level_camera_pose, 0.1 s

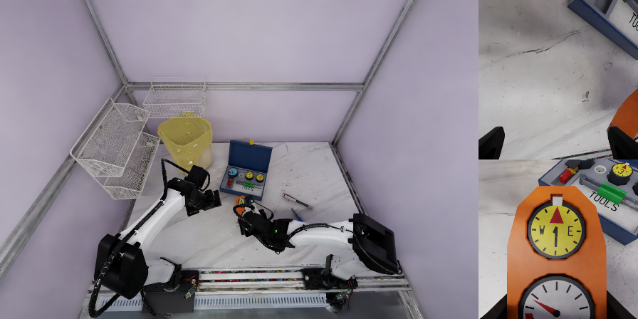R 46 806 347, -34 69 65, 90 4 43, 68. L -116 765 375, 26 94 20, 93 -30 19, 93. Camera 901, 1 77 64, 100 -2 0
R512702337466569565590504543068 L471691344526594520593470519093

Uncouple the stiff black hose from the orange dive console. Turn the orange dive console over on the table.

R513709336485583554597501525027 L470693344524595522594472519093
